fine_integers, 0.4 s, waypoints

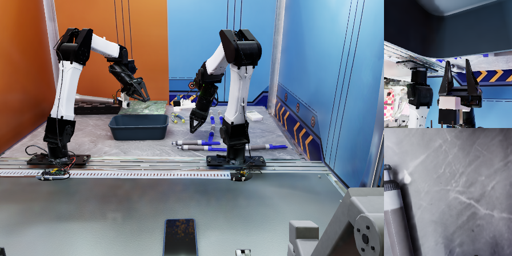R 220 -159 58, 4 35 -93, 99 -12 0, 41. L 287 44 163, -33 -70 -63, 91 -41 -2, 24. Camera -976 -165 491, 94 1 -34, 1 -100 0
21970,-15868,5765,-21471,-19074,-3932,4104,28741,4407,16282,20834,13636,-10028,2366

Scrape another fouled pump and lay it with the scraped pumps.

18816,-14955,5464,-19900,-20110,-3748,4174,28738,4408,16303,20834,13632,-10022,0
